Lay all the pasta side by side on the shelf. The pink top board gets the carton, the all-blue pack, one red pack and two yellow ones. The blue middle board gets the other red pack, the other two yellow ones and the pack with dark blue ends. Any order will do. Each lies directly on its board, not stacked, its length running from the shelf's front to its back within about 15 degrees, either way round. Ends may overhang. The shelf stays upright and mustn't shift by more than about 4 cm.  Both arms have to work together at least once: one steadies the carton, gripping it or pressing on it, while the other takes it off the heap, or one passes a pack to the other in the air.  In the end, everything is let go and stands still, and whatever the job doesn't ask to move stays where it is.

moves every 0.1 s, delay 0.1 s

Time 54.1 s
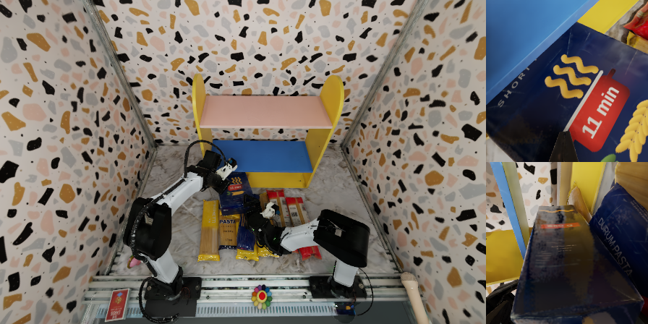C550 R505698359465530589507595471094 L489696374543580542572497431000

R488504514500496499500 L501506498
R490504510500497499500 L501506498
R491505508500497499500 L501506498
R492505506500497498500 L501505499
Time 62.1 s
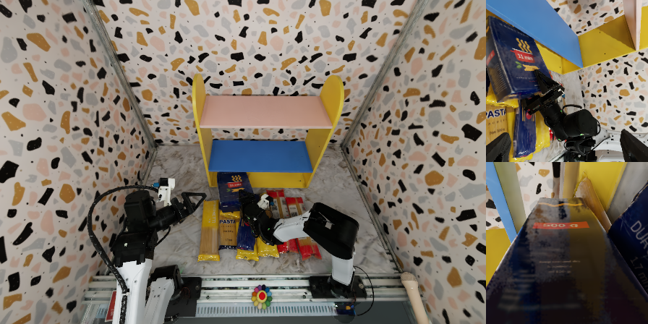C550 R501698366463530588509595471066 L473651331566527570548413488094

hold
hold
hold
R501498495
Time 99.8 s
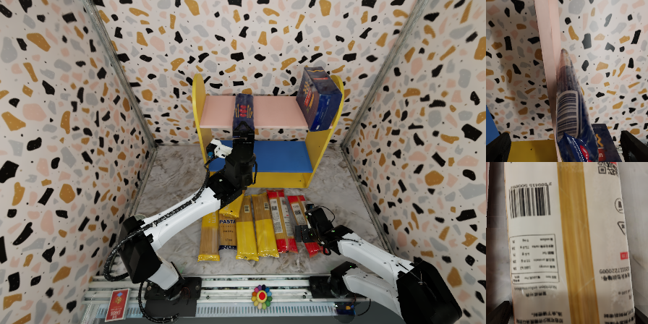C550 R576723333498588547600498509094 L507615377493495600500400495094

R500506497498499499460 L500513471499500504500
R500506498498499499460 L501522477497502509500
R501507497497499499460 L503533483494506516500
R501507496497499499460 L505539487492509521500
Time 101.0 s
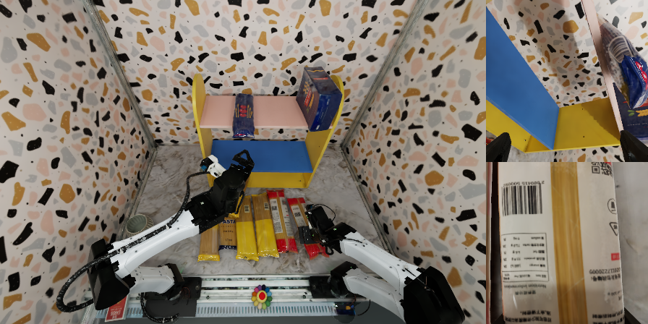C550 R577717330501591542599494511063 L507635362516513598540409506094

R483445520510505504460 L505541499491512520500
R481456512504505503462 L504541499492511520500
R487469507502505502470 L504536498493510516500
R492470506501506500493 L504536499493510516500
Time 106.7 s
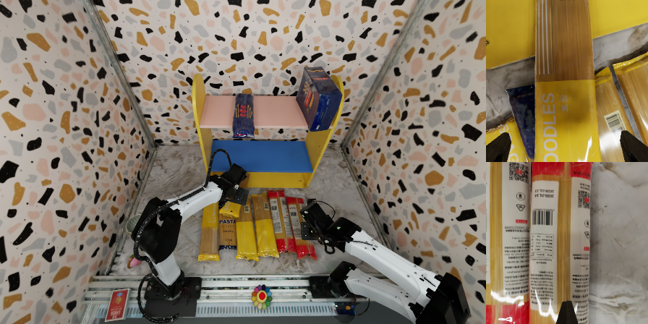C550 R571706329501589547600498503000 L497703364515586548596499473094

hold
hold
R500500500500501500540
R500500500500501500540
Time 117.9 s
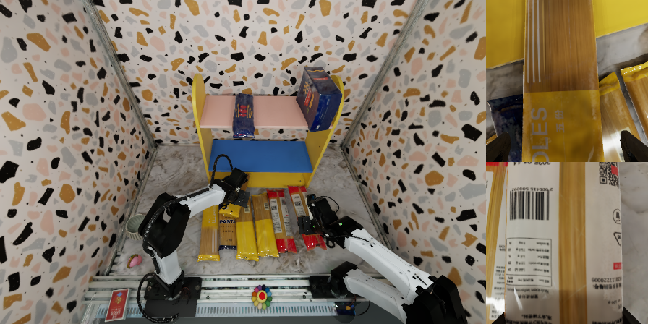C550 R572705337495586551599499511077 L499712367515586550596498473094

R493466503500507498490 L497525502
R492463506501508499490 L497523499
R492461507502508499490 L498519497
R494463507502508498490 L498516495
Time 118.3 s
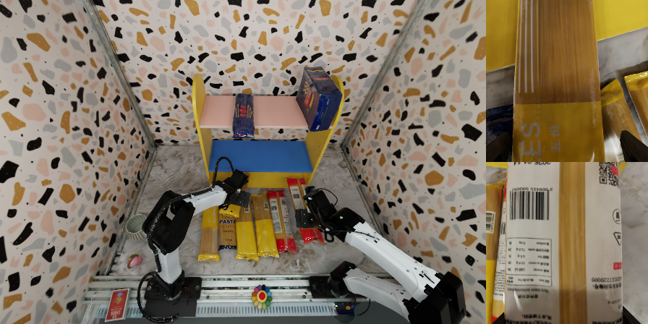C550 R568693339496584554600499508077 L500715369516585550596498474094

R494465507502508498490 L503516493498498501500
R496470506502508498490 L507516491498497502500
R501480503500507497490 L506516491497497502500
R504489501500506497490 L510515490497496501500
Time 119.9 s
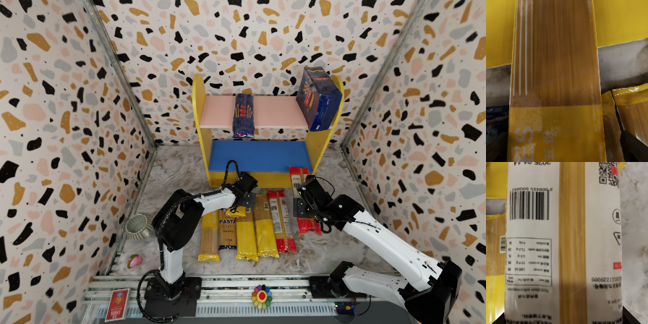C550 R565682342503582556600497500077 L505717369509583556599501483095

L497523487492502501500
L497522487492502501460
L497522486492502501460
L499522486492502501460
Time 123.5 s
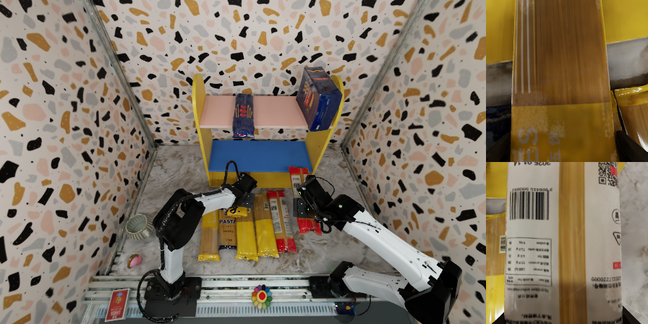C550 R565682342503583556600497500077 L506718370508583555599500486087

L511498498500494499500
L507499497500496499500
L504500498
L503501499
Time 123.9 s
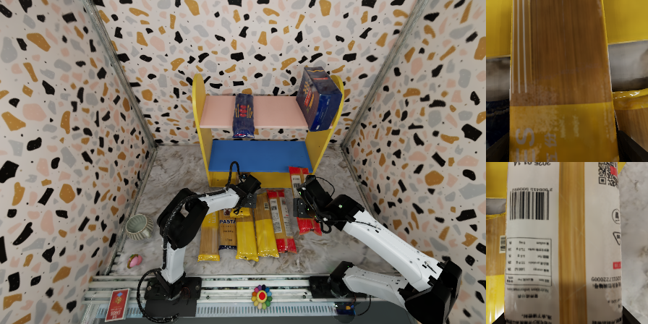C550 R565682342503583556600497500077 L507719369506583555600499491087

L502504499
L502506499
L501507499499500501500
L500508499
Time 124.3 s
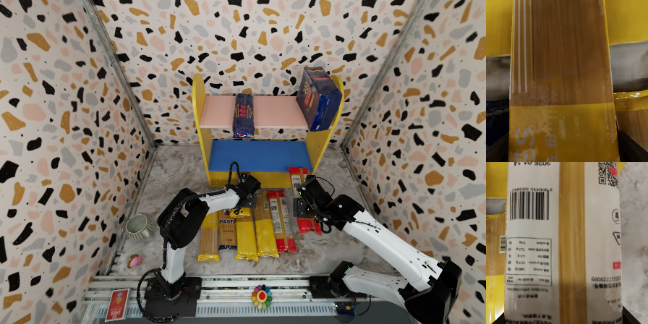C550 R565682342503582556600497500077 L507720369506583556600499491086

L500507498
L500507498
L500507498498500502460
L500506498498500502460
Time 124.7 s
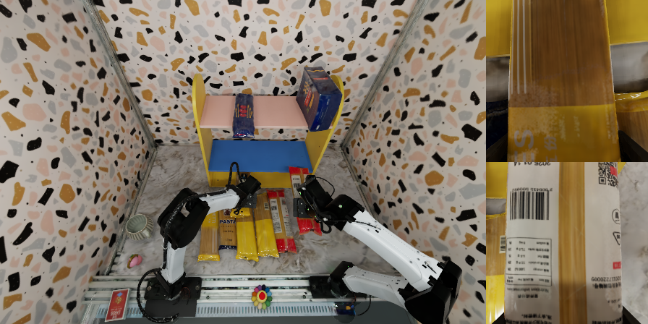C550 R565682342503582556600497500077 L507720369505583556600499491081

L500506497498500501460
L500506497498500501460
L500506497498500501460
L500506497
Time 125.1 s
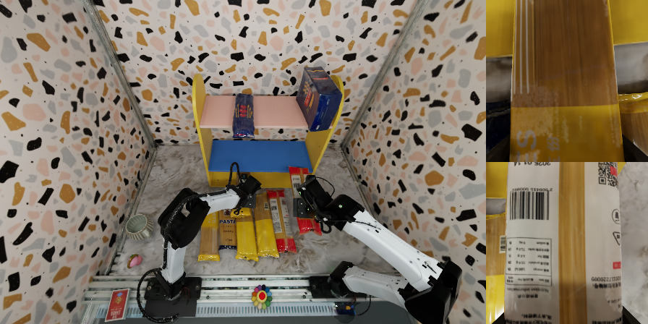C550 R565682342503582556600497500077 L507720370505583556600500491081

L500505497
L500505497
L500505497
L500505497
L500505498
L500505498
L500505497
L500505497
L500505497
L500505497
L500505497
L500505497
L500505497
L500505497
R500501514 L500503498
R500501528 L500501499499500499490
R500501541 L500499498
R499500546 L500497498
R496499545502497502490 L500495498
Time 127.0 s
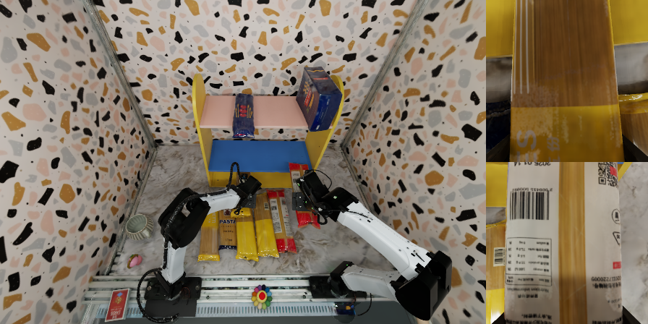C550 R566683352506583555600495497077 L507720370505583556600500491081

R495498545503496503490 L500493498
R495499545502496503490 L500490497
R495499543502496503490 L500488497
R495499544502497503490 L499487497
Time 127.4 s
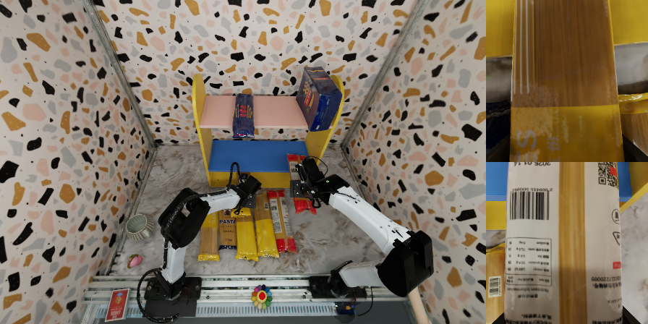C550 R566684366506583556600494497077 L507720370505583556600500492081

R495499544501497504490 L499486496
R496499540501497504490 L499485496
R496500541501497504490 L499485496
R496501541501497503490 L499485496
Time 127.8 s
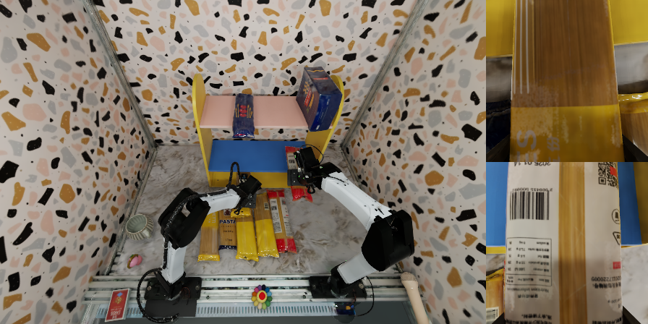C550 R566685380506583555600495498077 L507720369505583556600500492081

R496500532501497503490 L500485496
R496499526501497503490 L500486496
R497498520501497504490 L500485498
R497498521501498504490 L501486499
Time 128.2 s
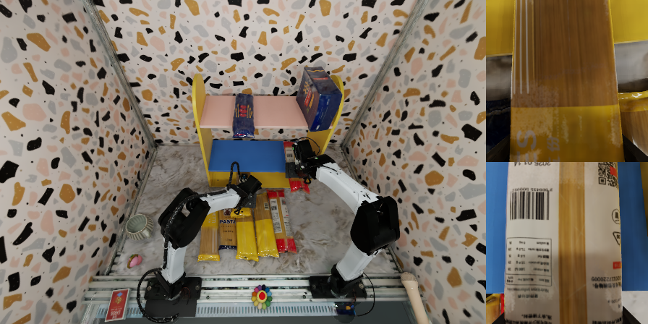C550 R565687389505583556600495499077 L507720368504584554600500492081

R498500522500498504490 L501487500
R499501522500498503490 L502489504503500498490
R499501521500498503490 L503490507505500498490
R499501513500498503519 L504491509505499498490
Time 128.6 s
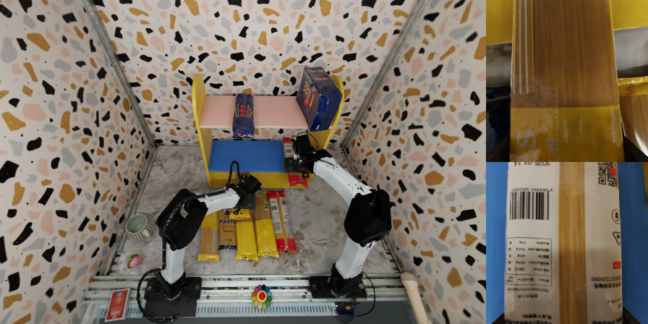C550 R565687397505582556600495499077 L506719366504586551600501491081

R499501506499498503519 L504491509505499498490
R499502500499498503517 L504492509505499498490
R501511492494498502500 L504492509505499498490
R503522485490498500500 L504492509505500498490
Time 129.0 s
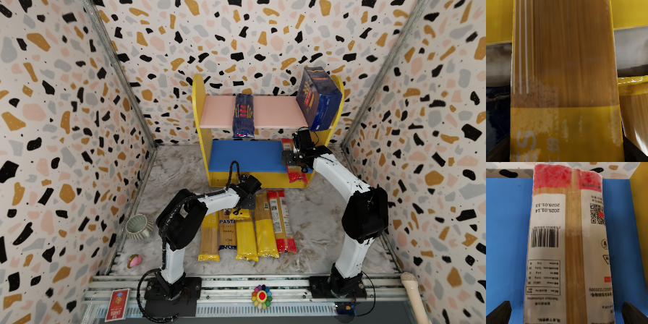C550 R564682403503577564600498498094 L506719366504586551600501491081

R504523483489498500500 L504492509505500498490
R503523483489498500500 L504492509505500498490
R502522483490498500500 L503492508505500498490
R501516481495499499500 L502493507504499499490
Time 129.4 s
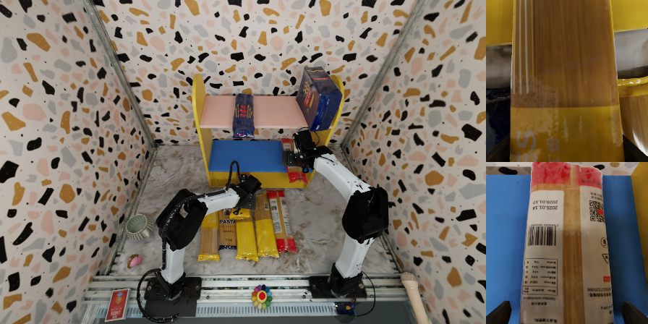C550 R565685401502580560600498499094 L507718367505585552600500491081

R500507481502499499500 L501495505503499499490
R499494480510500500500 L500498504
R500488479513500500500 L500499502
R497477477514500499500
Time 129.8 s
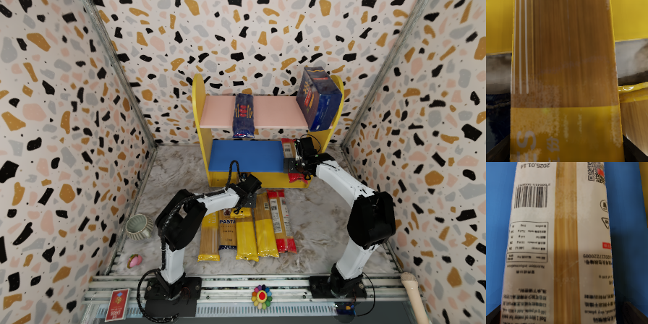C550 R566688393501579561600498500094 L508717368506584554600499491081

R497467477515500499500
R497465484514501500500
R496465481512502500500
R495469476509502500500
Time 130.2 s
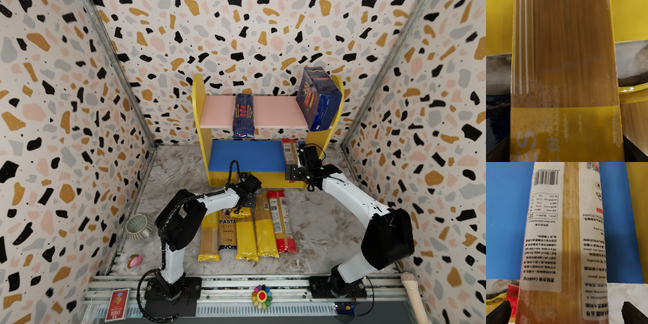C550 R565680385501573569600498502094 L507717368505584555600499491081

R495478474506502500500
R495489468501503500500
R494499464497503499500
R492507460494503499500
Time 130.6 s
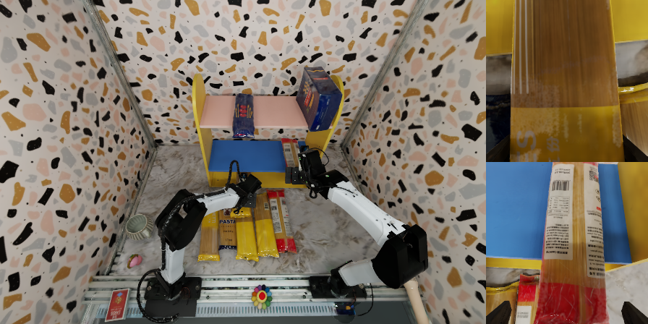C550 R562676375499571571600497504094 L507717368505584555600499491081

R491516460492503499500
R493522463492504499500
R493525467492504499500
R493530471492504500500
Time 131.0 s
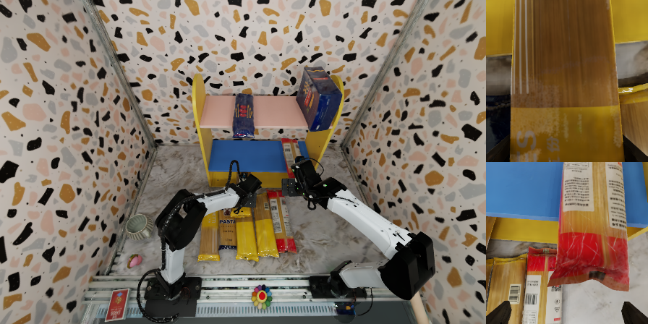C550 R558682363499578563600496506094 L508717368506583555600499491081

R493531475493504500500
R492532477493503501500
R491530478494503501500
R490527480495503501500
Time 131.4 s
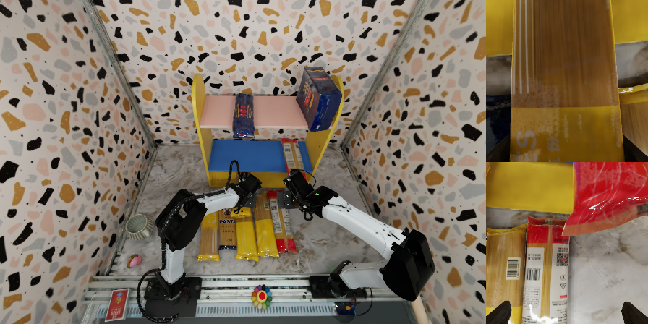C550 R555693354500584555600496507094 L508717368506583555600499491081

R489524482495503502500
R490520487496503502500
R492516492498503502500
R493515493498502501500
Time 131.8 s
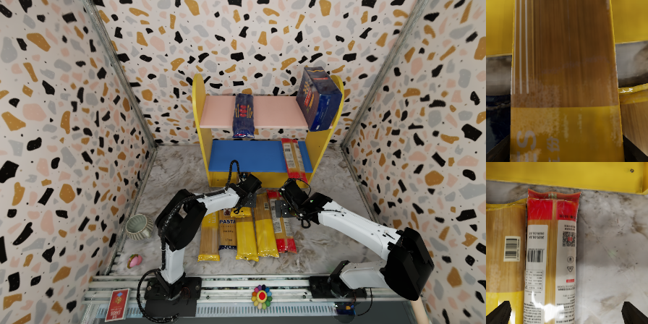C550 R553699348500587550600496507094 L508717368506583555600499491081

R493513493498502501500
R493512494
R493512494498502501500
R494512494
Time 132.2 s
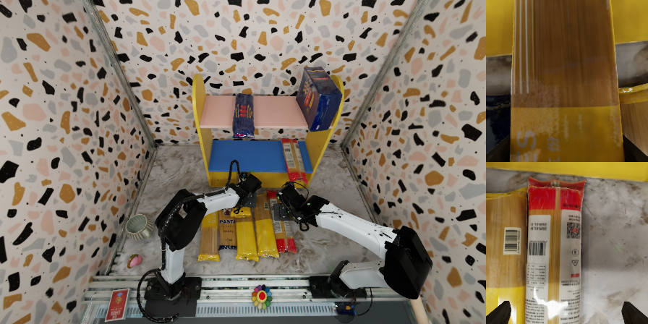C550 R552702346500588548600497507094 L508717368506583555600499491081

R495511495498502501500
R495511495
R496509496
R496507497
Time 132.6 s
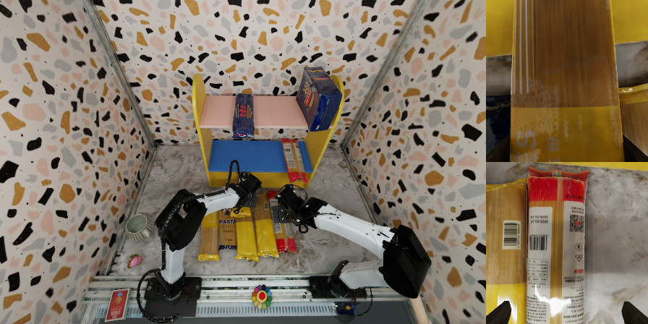C550 R551704344499588547600497506094 L508717368506583555600499491081

R496505499
R497504500
R497504500
R497504500
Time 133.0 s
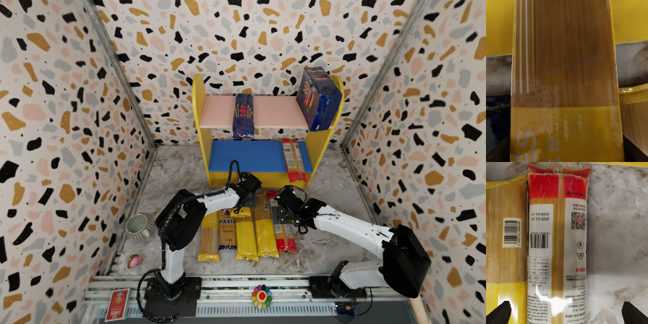C550 R551705344499588547600498506094 L508717368506583555600499491081

R498504500
hold
hold
hold
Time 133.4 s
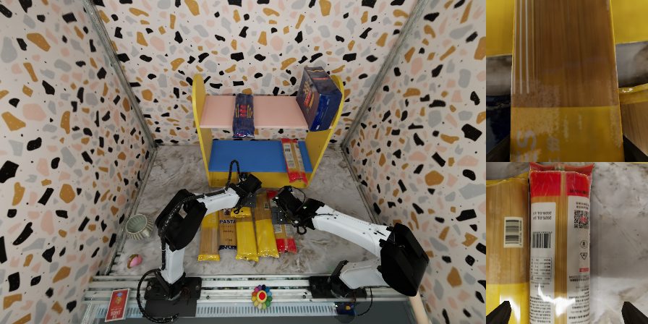C550 R550706344499589547600498505094 L508717368506583555600499491081

hold
R501512502500500499500 L498488495
R500525504499501498500 L497476490
R500533506 L492471477501499500490
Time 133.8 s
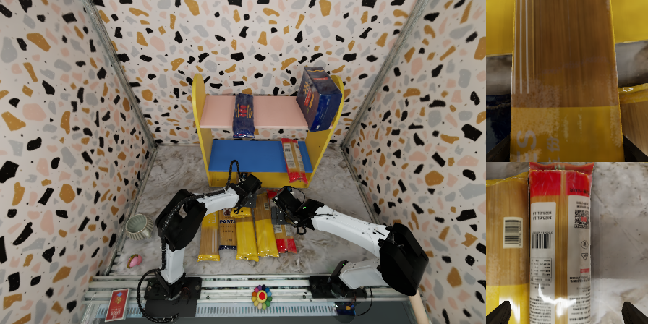C550 R550709343500589546600497505094 L507716367505584554600500492081

R499533509 L489470467
R498522511503500502500 L488478466502499500490
R497514512504500503500 L480493460500498503490
R497508512504500503500 L474504457498497505490
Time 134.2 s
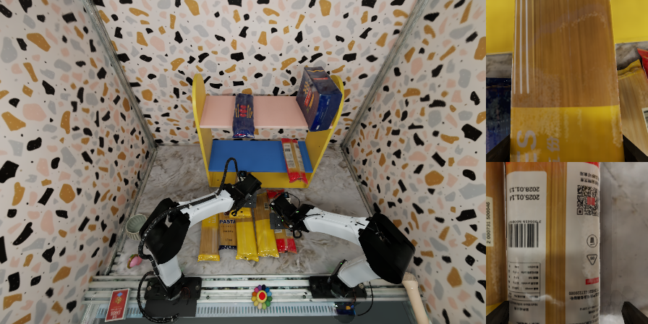C550 R550719344502590544600496504094 L507702360509580559599495492081

R497510511 L471507453498496506490
R499510508 L471499454500496505490
R502509505 L472490459503496504490
R503508503 L475492470503496504490
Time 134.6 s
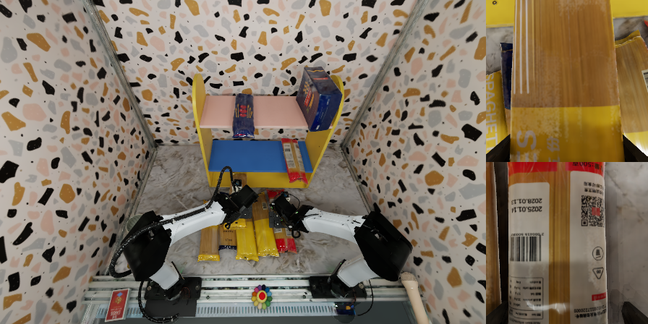C550 R550721346500588547600498503094 L501699346508580560600495493081

R509506502 L472487483504496505490
R515505501 L469484492506495507490
R518504501 L468482495506496508490
R523502499498499497500 L470482499507497507490
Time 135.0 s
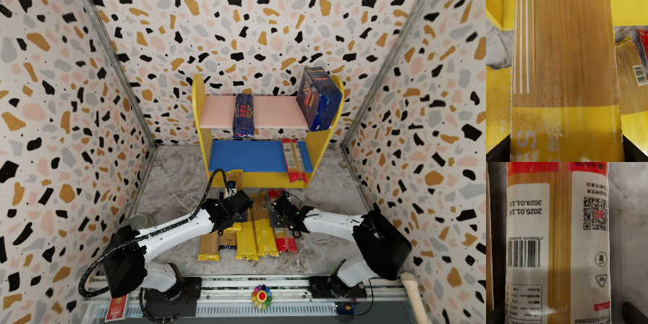C550 R551723347499588547600500503094 L496690343507575566600494496081

R524500498498499497500 L474485503506497507490
R523499498498498497500 L479488506505498507490
R518498497499498497500 L484495506503499508490
R508498497499497498500 L489498505502500507490
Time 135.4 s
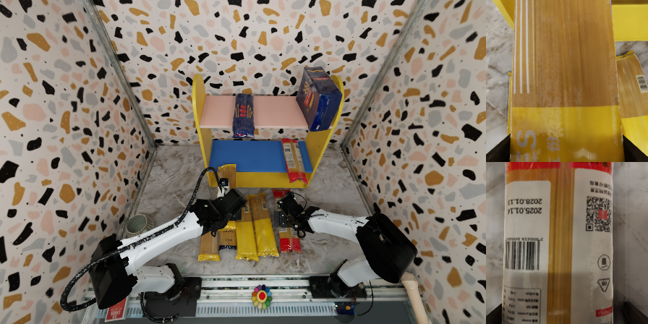C550 R557723348500588547600499503094 L491685343505572569600496498081

R501498497499497498500 L494499504501500505490
R497498498499497498500 L495499504502500504490
R495499498499497499500 L496499504502500504490
R495498499499497499500 L496499504502500504490
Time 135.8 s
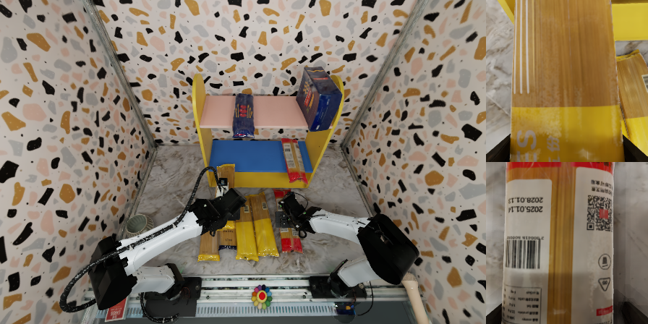C550 R556723347500588547600498504094 L490685343504572569600498497081

R497500500 L496499504501499503490
R498501501 L497500503
R499503501 L499500502
R499505501
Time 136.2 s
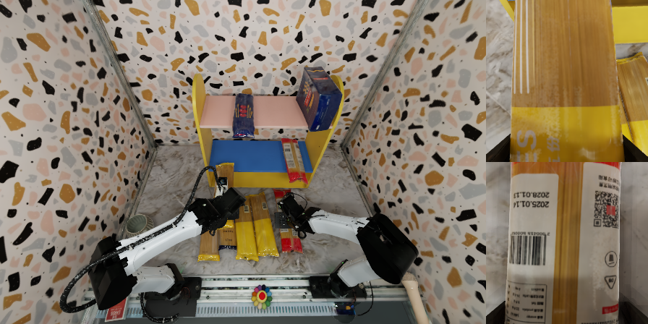C550 R556723347499588547600498505094 L489684344502571571600500498081

R501506500498499498500 L501503500
R503508498497499497500 L501503500
R503508497496498497500 L501503500
R503508497496498497500 L501502499
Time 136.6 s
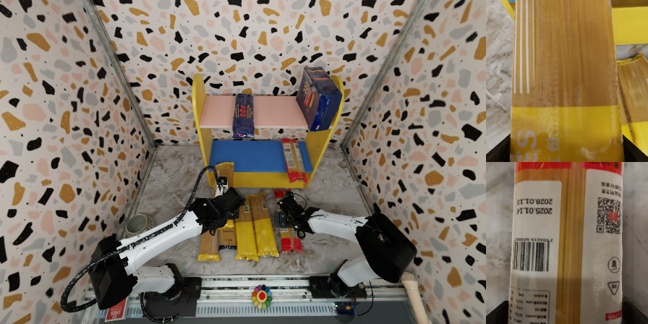C550 R555723348499588548600499504094 L489684344501571570600500498081

R503508496496498497460 L501501499
R503508495496499497460
R504508494495498497460
R504508494495498497460
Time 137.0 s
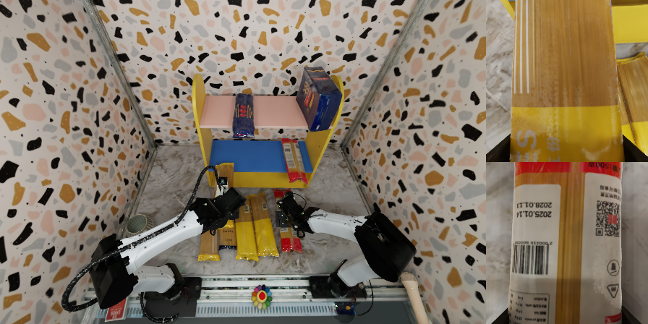C550 R555723348499588548600499504077 L489685344501571570600501498081

R504508494495498497460
R504508494495498497460
R504508494495498497490
R504508494496498497490
R504508494495498497490
R504508494495498497490
R504508494496499497490
R503508494495498497490
R504508494495498497490
R504508494495499497490
R504508494496498497490
R504508494496498497490
R504508494495499497490
R504508494496499497490
R504508494496498497490
R504508494496499497490
R504508494496499497490
R504508494496499497490 L500500515
R504508494496499497490 L500499530501501500490
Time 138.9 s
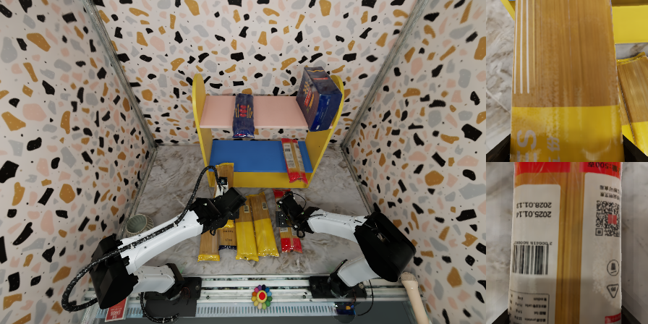C550 R555723348499588548600498504077 L489685344501571570600501498081

R504507494496499497490 L501499531
R504508494496499497490 L505497536502503498490
R504508494496499497490 L510495539502505497490
R504508494496499497490 L512494546502505496490
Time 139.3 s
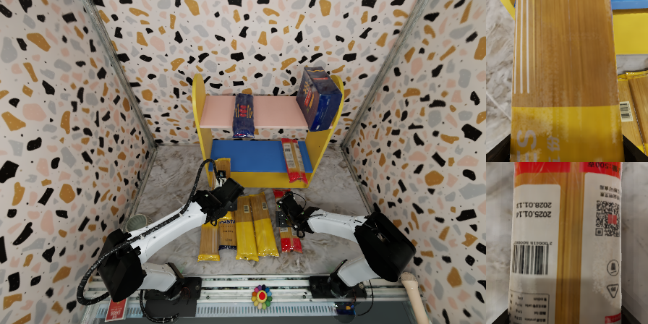C550 R555723348499588548600498504077 L486686355496572569600504502081

R504508494496499497490 L510494539503505496490
R504508494496499497490 L511495538503506496490
R504508494496499497490 L512495539502506496490
R504508494496499497490 L512495547502506496490
